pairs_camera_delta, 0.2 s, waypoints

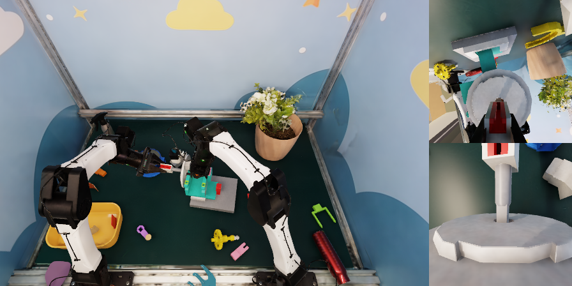R -65 110 867, -26 58 77, 15 -76 63, 35. L -196 96 883, 88 33 36, 16 -89 42, 22. Camera 898, 0 -63 -77

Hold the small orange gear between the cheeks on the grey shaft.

R: position x=+0 y=+0 z=+0 grip=-35 | L: position x=+8 y=+1 z=+1 rotation rx=+0.6 ry=-0.3 rz=+0.3 grip=-22
